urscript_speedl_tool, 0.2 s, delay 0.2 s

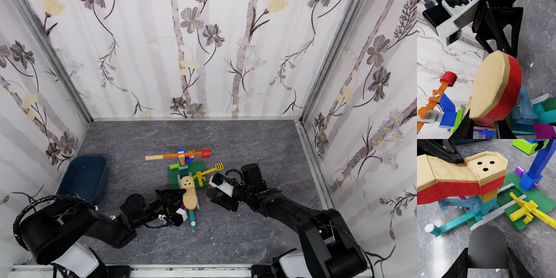R 25 802 386, -78 57 25, 31 0 95, 39. L -97 773 375, 82 14 55, 13 89 -43, 21. Camera 903, 0 77 64, 100 0 0

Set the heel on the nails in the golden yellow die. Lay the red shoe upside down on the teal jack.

speedl(in_tool([0.000, 0.000, 0.000, 0.00, 0.00, 0.00]), a=5) # right
rq_move(255) # right
speedl(in_tool([-0.001, 0.003, 0.000, 0.00, 0.00, 0.00]), a=5) # left
rq_move(255) # left
